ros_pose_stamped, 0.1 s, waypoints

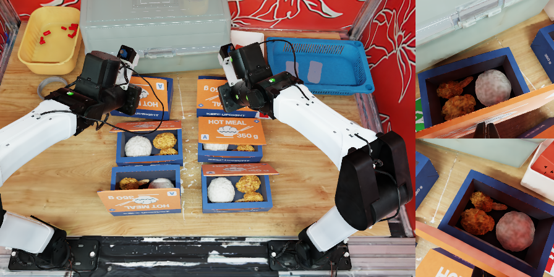R 375 -106 147, 55 24 -80, 41 -91 1, 0. L 378 140 144, 66 -27 -70, -38 -93 0, 0. Camera -128 -16 852, 47 -4 -88, -1 -100 5
right_pose: {position: {x: 0.3751, y: -0.1060, z: 0.1467}, orientation: {x: -0.928, y: -0.198, z: -0.310, w: 0.062}}
right_gripper: {position: 0.0000}
left_pose: {position: {x: 0.3777, y: 0.1396, z: 0.1440}, orientation: {x: 0.905, y: -0.177, z: 0.380, w: 0.074}}
left_gripper: {position: 0.0000}

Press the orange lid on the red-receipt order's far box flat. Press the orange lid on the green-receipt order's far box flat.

right_pose: {position: {x: 0.4140, y: -0.1020, z: 0.1432}, orientation: {x: -0.922, y: -0.185, z: -0.337, w: 0.056}}
right_gripper: {position: 0.0007}
left_pose: {position: {x: 0.4210, y: 0.1374, z: 0.1379}, orientation: {x: 0.897, y: -0.141, z: 0.413, w: 0.070}}
